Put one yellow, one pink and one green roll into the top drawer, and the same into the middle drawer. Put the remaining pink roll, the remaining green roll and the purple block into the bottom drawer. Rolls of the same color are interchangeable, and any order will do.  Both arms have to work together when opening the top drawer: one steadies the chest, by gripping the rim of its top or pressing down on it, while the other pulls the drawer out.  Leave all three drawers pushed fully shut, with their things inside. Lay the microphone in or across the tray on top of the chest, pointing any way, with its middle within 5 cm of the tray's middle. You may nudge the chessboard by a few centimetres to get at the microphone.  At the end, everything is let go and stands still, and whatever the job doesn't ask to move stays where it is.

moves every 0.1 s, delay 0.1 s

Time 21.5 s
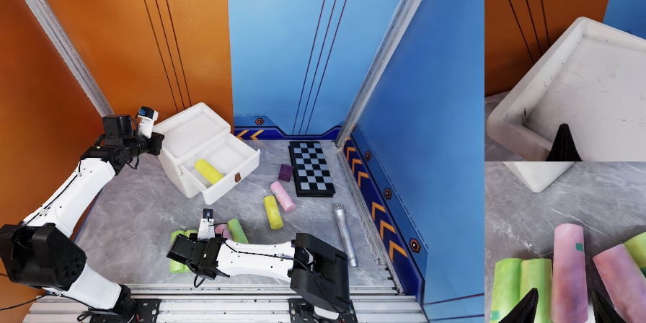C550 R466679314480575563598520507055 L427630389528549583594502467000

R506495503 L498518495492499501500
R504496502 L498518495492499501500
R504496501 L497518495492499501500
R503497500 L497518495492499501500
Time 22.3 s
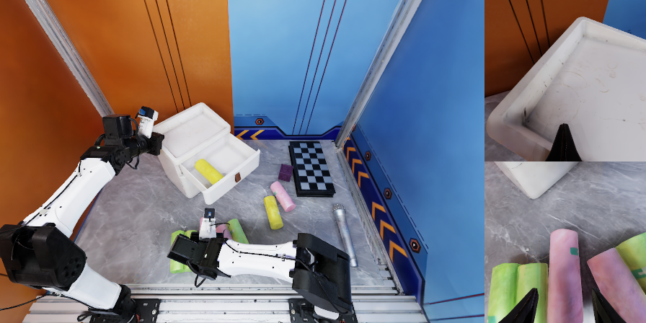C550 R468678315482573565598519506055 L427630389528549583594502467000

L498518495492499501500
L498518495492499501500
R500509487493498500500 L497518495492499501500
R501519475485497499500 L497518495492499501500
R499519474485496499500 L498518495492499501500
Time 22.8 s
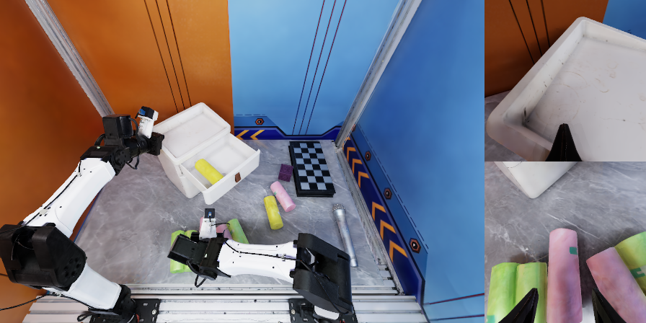C550 R468679314482575564598519506055 L427630389528549583594502467000

R497516477488496500500 L498518495492499501500
R496511484492497500500 L498518495492499501500
R497508489495498500500 L497518495492499501500
R498507492496498500500 L498518495492499500500
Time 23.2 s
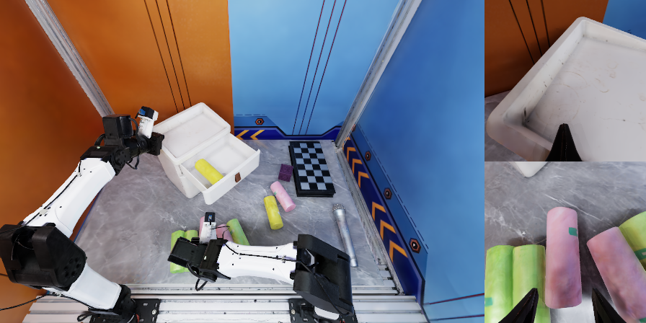C550 R468682310481580557598519506055 L427630389528549583594502467000

R498506493497498500500 L498518495492499501500
R498506494497498500500 L498518495492499501500
R498506494 L498518495492499501500
R498505495 L498518495492499500500
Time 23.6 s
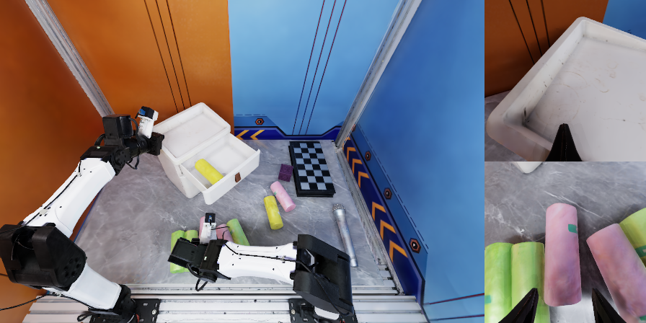C550 R468682309481581555598519506055 L427630389528549583594502467000

R498504497 L498518495492499501500
R498502499 L498518495492499501500
L498518495492499501500
L498518495492499501500
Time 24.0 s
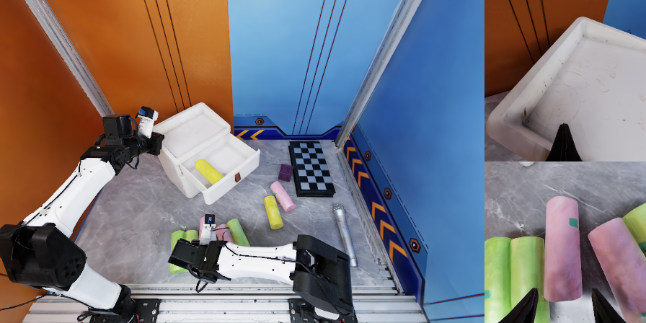C550 R468683308480582554598519507055 L427630389528549583594502467000

L498518495492499501500
R499491513508501500500 L498518495492499501500
R498481525515502501500 L497518495492499501500
R501481527515503501500 L497518495492499501500
R504484525512503500500 L498518495492499501500
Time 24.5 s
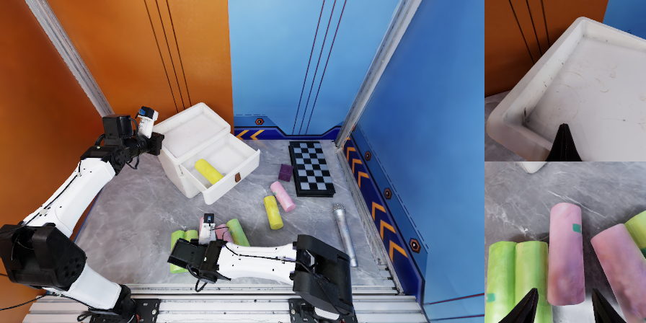C550 R467681310479579557598521508055 L427630389528549583594502467000

R505488518508503499500 L498518495492499501500
R506491514506502499500 L498518495492499501500
R505492510505502499500 L498518495492499501500
R504493509504502500500 L498518495492499501500
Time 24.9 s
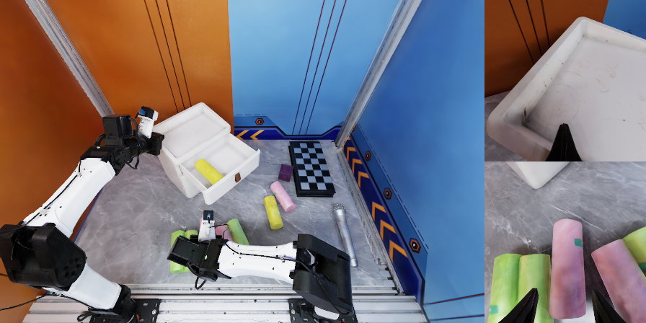C550 R467680313479576562598520508055 L427630389528549583594502467000

R505493508504502500500 L498518495492499501500
R504493508504502500500 L497518495492499501500
R504494507503501500500 L497518495492499501500
R503494505 L497518495492499501500
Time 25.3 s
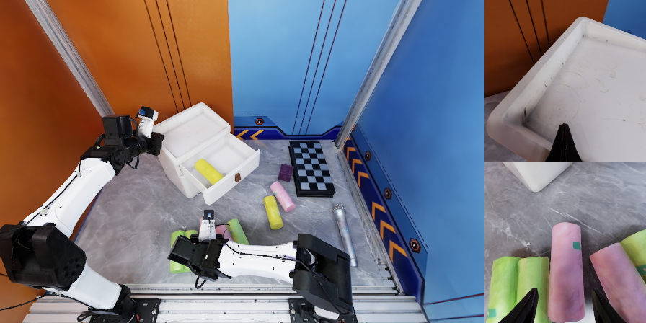C550 R467679314480575563598520508055 L427630389528549583594502467000

R501495503 L498518495492499501500
R500498501 L498518495492499501500
L498518495492499501500
L498518495492499501500
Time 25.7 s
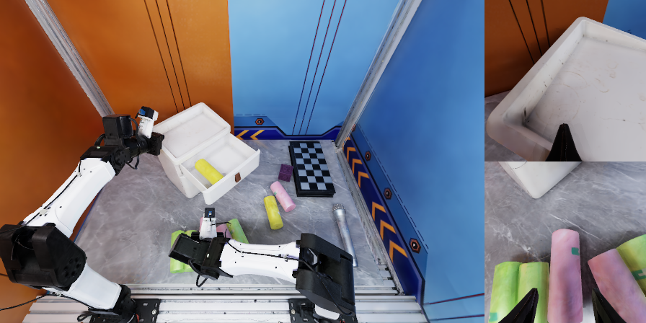C550 R468678315480573565598520508055 L427630389528549583594502467000

L498518495492499501500
R491512505499499502500 L498518495492499501500
R482522511499498504500 L497518495492499501500
R481535514499498504500 L497518495492499501500
R482547513497497501500 L498518495492499501500
R492547509497499497500 L498518495492499501500
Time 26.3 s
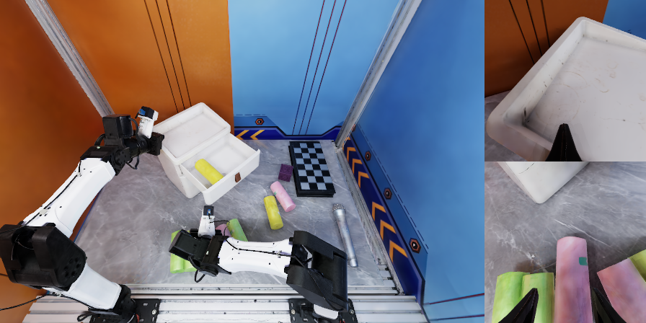C550 R465682319477572566597523508055 L427630389528549583594502467000

R497539508498501496500 L498518495492499501500
R499525504498501498500 L498518495492499501500
R499517501 L498518495492499501500
R499512500 L498518495492499501500
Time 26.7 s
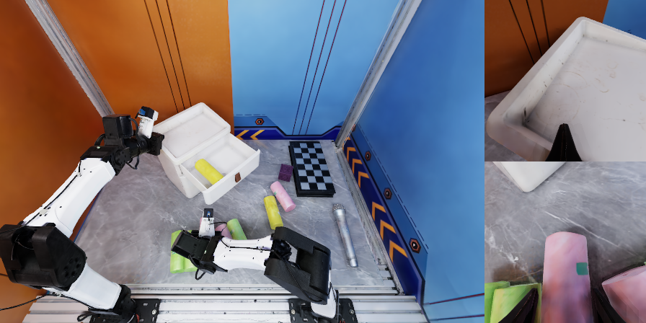C550 R464691322480573566598521507055 L427630389528549583594502467000

R499512499 L497518495492499501500
R500512499 L497518495492499501500
R500511499 L498518495492499501500
R500508498 L498518495492499501500
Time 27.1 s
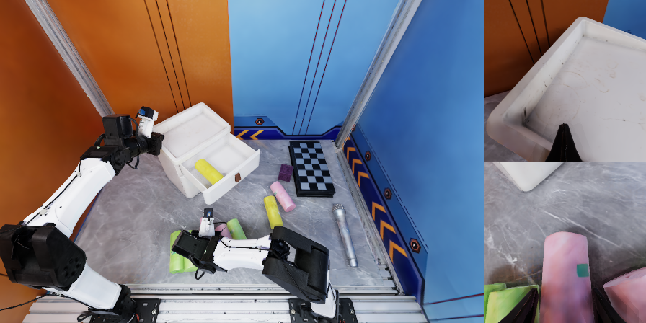C550 R464692322480573566598521507055 L427630389528549583594502467000

R500505498 L498518495492499501500
R499502498 L497518495492499501500
R499502499 L498518495492499501500
R499501499 L498518495492499501500
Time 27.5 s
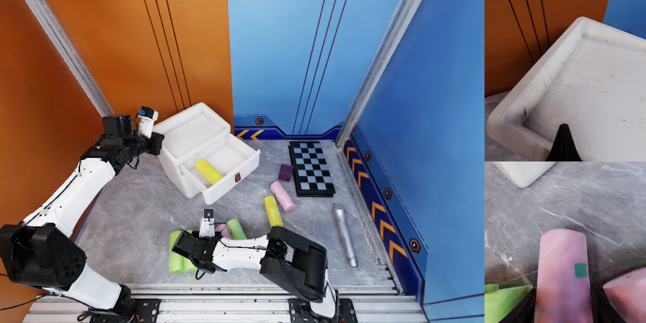C550 R464693322481573565598520507055 L427630389528549583594502467000

R500501499 L498518495492499501500
L497518495492499501500
L498518495492499501500
R500500499500500499460 L498518495492499501500
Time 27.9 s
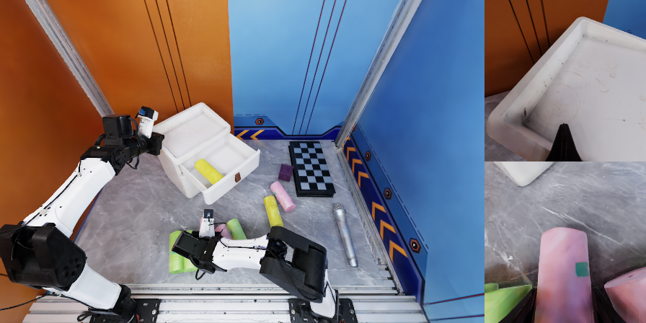C550 R464693322480574565598520507055 L427630389528549583594502467000

R501500499500500499460 L498518495492499501500
R501499500500500499460 L497518495492499501500
R501499500500500499462 L497518495492499501500
R510486495501501497462 L498518495492499501500
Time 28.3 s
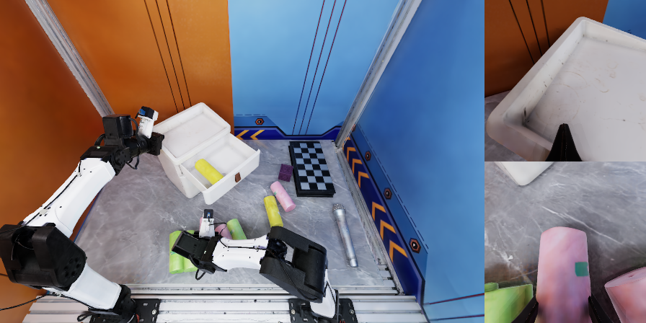C550 R464694322480574564598520507040 L427630389528549583594502467000

R519473490502503494462 L498518495492499501500
R526449482506501493490 L498518495492499501500
R528426476511498494490 L498518495492499501500
R525409473517492497490 L498518495492499501500
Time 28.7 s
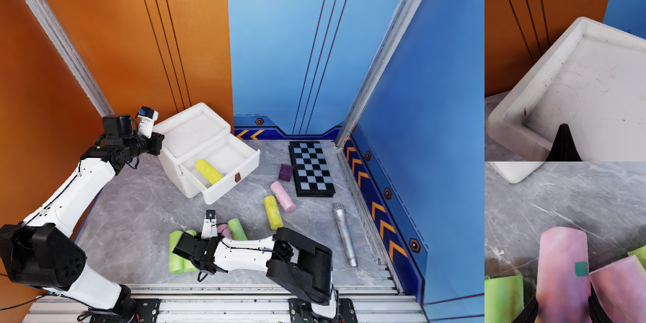C550 R469689319485575564599514507040 L427630389528549583594502467000

R527407472521489496490 L498518495492499501500
R529416482520485495490 L497518495492499501500
R528422490519482495490 L497518495492499501500
R527427510515480497490 L498518495492499501500
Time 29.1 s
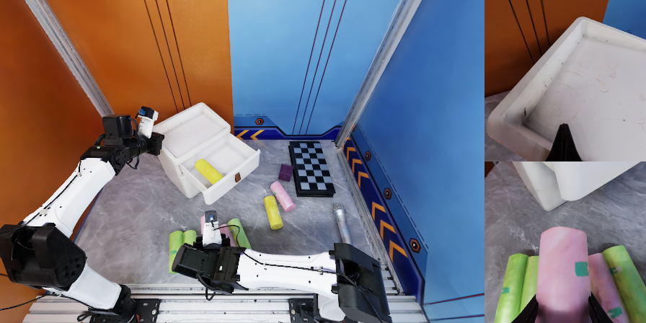C550 R474662309474564572596514523040 L427630389528549583594502467000

R524428524513478499490 L498518495492499501500
R523435542510479499490 L498518495492499501500
R520441548509479499490 L497518495492499501500
R514447552507478499490 L498518495492499501500
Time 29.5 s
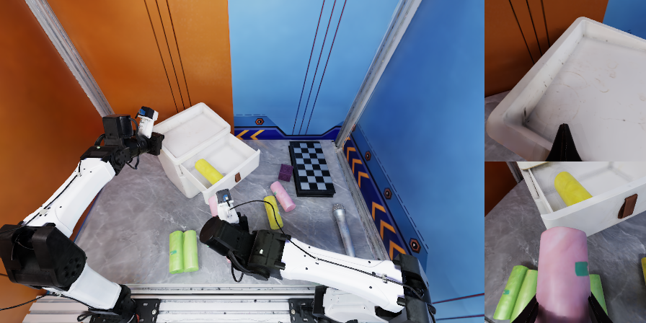C550 R485644319464558573592510537039 L427630389528549583594502467000

R509444554507476501490 L498518495492499501500
R502446557506475501490 L498518495492499501500
R497455560504474499490 L498518495492499501500
R488470563501474497490 L497518495492499501500
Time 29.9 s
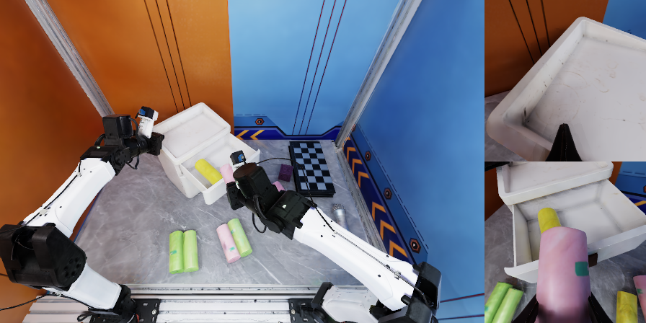C550 R493632341457558570588507548039 L427630389528549583594502467000

R485479564500474496490 L497518495492499501500
R481484559500476496490 L498518495492499501500
R481486554500478497490 L498518495492499501500
R483486541501482498490 L498518495492499501500
